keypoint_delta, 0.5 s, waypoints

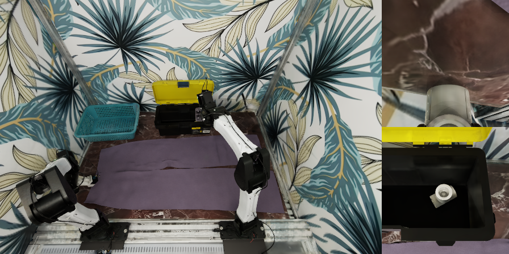R 77 644 620, -5 69 72, 100 0 7, 51. L -580 843 269, -42 87 -26, 48 -3 -88, 34. Camera 891, 1 77 63, 100 -1 0

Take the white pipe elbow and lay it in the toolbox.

R500500500496501499505501500 L545444555509529597517499583
